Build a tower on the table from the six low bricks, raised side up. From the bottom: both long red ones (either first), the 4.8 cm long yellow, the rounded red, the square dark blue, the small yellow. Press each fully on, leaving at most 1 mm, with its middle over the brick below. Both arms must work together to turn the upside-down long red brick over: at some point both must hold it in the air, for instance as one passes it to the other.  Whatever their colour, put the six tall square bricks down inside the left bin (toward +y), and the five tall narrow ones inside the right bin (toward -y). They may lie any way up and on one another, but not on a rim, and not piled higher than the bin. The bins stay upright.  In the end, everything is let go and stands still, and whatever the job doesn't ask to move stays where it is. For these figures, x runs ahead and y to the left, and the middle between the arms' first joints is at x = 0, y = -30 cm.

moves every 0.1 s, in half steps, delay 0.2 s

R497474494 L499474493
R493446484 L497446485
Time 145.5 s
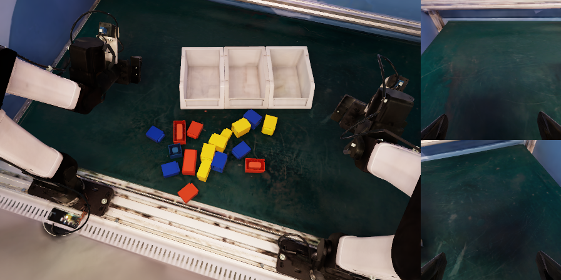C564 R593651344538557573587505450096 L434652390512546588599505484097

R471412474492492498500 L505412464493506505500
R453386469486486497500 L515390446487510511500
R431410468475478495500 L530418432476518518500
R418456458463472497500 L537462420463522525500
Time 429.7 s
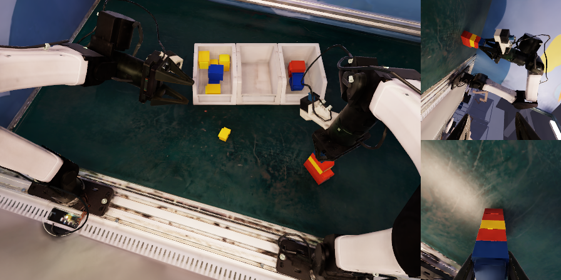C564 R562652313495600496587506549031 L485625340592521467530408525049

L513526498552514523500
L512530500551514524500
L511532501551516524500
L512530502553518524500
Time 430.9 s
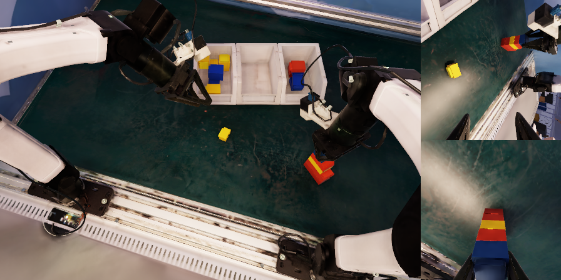C564 R562652313495600496587506549031 L493633337570566475548429449049

R499500502500502500518 L511520509544532527500
R499500502500502500518 L511518509544534527500
R499500502500500500517 L509518508542536526500
R500496504 L507520508540536527500
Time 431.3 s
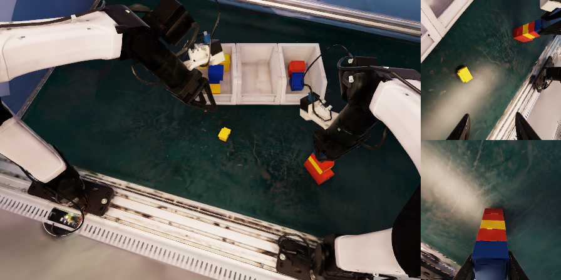C564 R562652313495600495587507548048 L496636337557579479544449426049

R499480502 L505520507539538529500
R499468497500500500500 L505518507538540531500
R500438496500502500500 L505516507536540530500
R502410501504506500500 L502516508533540530500
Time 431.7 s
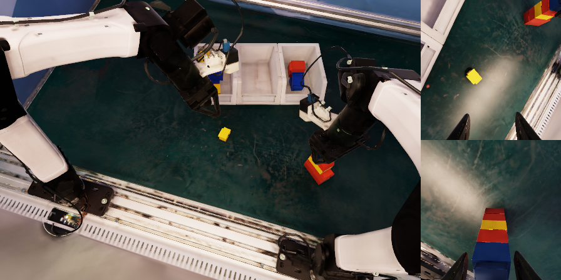C564 R562652312495600494587507548048 L498638337546587484535465413049

R502418504507506499500 L498514508525530526500
R510426499511518497500 L496514507522530526500
R516434496515530495500 L499514506524534527500
R523432499520540493500 L504514505526540531500
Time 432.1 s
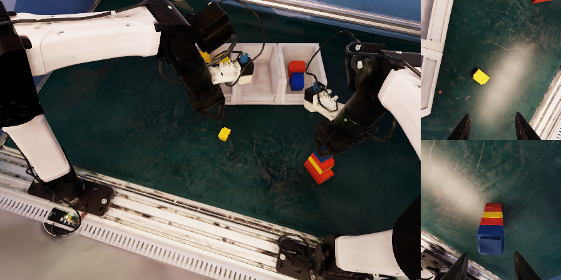C564 R562642313495600497589506544048 L500641337532594489521481404049

R528426504526544492500 L505516503525544533500
R529428505526546492500 L501516503524544534500
R529432505526548492500 L497518505523544536500
R532434504525548493500 L495516504521546540500
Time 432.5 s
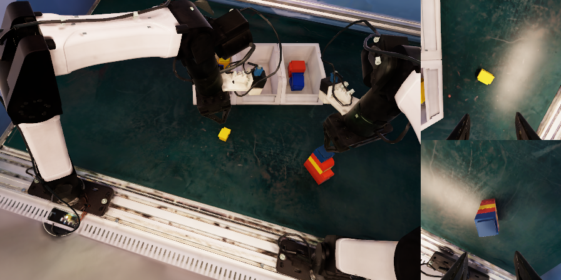C564 R564635313497600506596502528048 L503643337520598493505492400049

R534432505526548494500 L495516504518546540500
R535430506529548494500 L494516503516548541500
R533428507531548495500 L489516503515546543500
R533430507530546496500 L489518503514544540500
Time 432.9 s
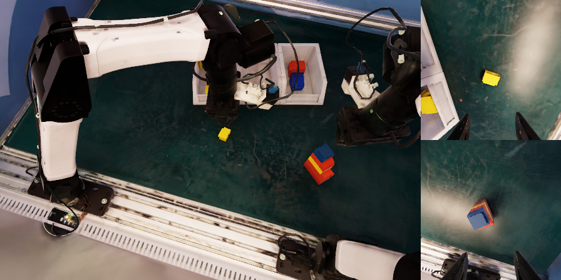C564 R568627313500599516600499505048 L506645337506600500483501401049

R533432507530546496500 L494522503513542537500
R527440509527536497500 L489532503510534531500
R521450507523528497500 L488536505507524525500
R518456508518522497500 L486536504505516519500
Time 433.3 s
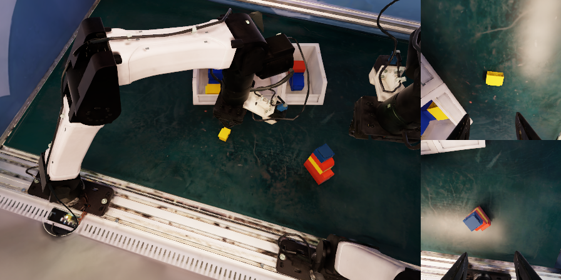C564 R572621313504597525599500484048 L508649337493600506464503407049

R516460509516516496500 L488532505505512515500
R514464508516512496500 L492528502505508512500
R514466508515510495500 L488530500502506513500
R514466508515508495500 L485532498502504513500
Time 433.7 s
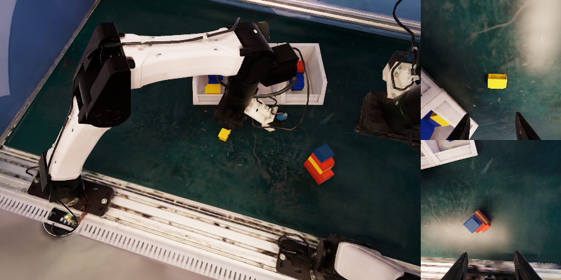C564 R573619313505596527597501476048 L508652338491599508459503409049

R513466510515508495500 L483534497501504514500
R513466510515506495500 L481534496501504514500
R510464510515506495500 L485532498500504512500
R510464510515506495500 L483530497500504512500
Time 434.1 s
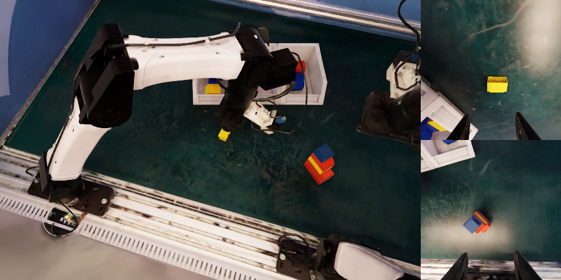C564 R573618312506596528596502474048 L508655338490599508458503409049

R508466509515504495500 L486522497500504512500
R508468509515504495500 L487516499500504512500
R508470509515504495500 L487514499502502513500
R508470509513502494500 L487514499502502513500
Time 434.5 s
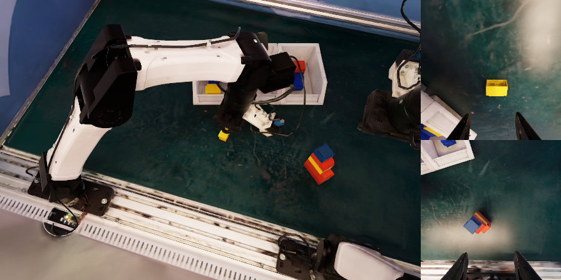C564 R573618313506596529596502472048 L508657338489599508458502409049

R508474509513502494500 L487514499500502512500
R508482509509502496500 L488508498501502510500
R508492507505502496500 L490500497501502507500
R505496507 L494496499
